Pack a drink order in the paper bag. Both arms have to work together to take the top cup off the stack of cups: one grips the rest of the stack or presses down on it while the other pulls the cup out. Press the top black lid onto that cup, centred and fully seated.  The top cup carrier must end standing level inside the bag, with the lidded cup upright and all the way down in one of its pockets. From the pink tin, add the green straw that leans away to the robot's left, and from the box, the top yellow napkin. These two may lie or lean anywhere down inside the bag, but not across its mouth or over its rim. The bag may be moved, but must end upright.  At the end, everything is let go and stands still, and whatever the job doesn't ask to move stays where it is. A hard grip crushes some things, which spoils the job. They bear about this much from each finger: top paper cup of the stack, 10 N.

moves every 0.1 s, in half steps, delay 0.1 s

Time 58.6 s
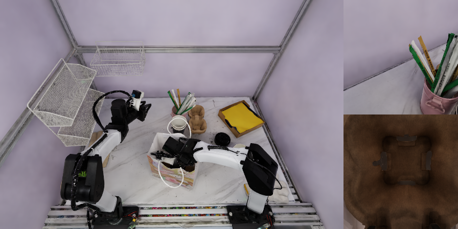C551 R507708328478597505533503594041 L472658397555522581583499444030

R506448499497502493500
R499412502
R491386506
R499372502503500502500
R509366494503500502500
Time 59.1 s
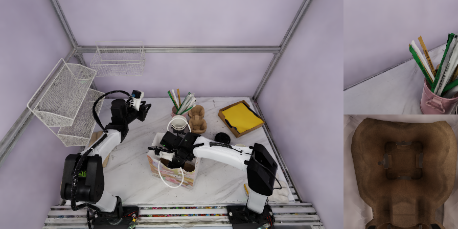C551 R505696330479598505534502594041 L472658397555522581583499444030

R520358490505500506500
R524346488507500510500
R536338484510500517500
R544336480511500523500
R556342477512500528500
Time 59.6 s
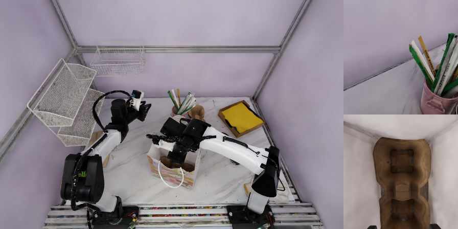C551 R505673329474596509534500594041 L472658397555522581583499444030

R561344477512500531500
R546386481507500525500
R527428487504498515500
R511468491501496508500
R504484495
